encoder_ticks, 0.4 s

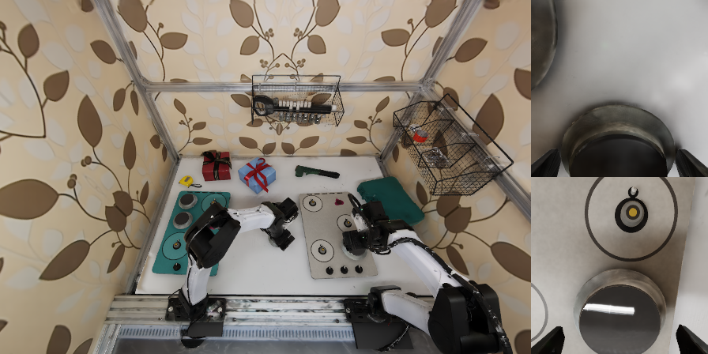R joints 5 66 37 -46 1 0, 219 -284 75, 26 2 -97, 10 -99 1, 93. L joints -48 114 72 -39 0 -2, 264 18 15, 11 -12 -99, -72 -70 1, 93. Camera -117 54 888, 63 1 -78, 1 -100 -1
2109,2799,2475,1523,2057,2045,93,1505,3345,2869,1606,2044,2025,93

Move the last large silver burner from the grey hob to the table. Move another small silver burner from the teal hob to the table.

2110,2826,2420,1600,2060,2052,93,1523,3239,2964,1417,2021,1904,93
